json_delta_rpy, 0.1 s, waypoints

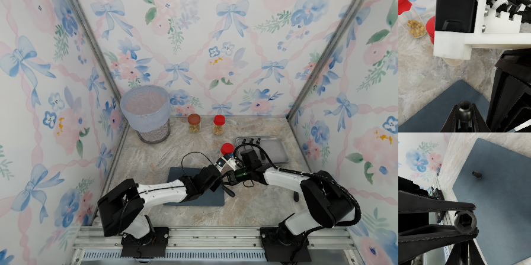R 218 -29 107, -9 88 -46, 44 -38 -81, 10. L 251 -13 123, 63 -47 -62, -66 -74 -11, 15. Camera -117 74 901, 63 0 -78, 0 -100 1

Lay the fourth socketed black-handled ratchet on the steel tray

{"right": {"position": {"x": -0.6, "y": 0.2, "z": 0.1}, "rotation": {"roll": -0.1, "pitch": -0.1, "yaw": 0.3}, "grip": 0.00}, "left": {"position": {"x": -2.7, "y": 3.9, "z": -1.5}, "rotation": {"roll": -0.2, "pitch": 0.3, "yaw": 0.6}, "grip": 0.00}}
